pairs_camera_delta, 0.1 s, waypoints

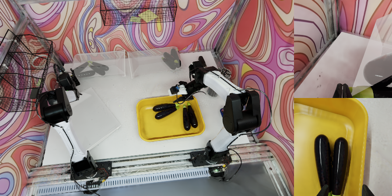R 147 -2 856, -66 43 62, -29 -90 32, 43. L -512 -132 1032, -45 -51 73, 87 -44 23, 0. Camera 865, -3 -50 -86

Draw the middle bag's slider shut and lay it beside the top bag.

R: position x=-34 y=-29 z=-2 rotation rx=+2.2 ry=+1.6 rz=+11.5 grip=+1 | L: position x=-1 y=-1 z=-2 rotation rx=+1.4 ry=+0.2 rz=+2.7
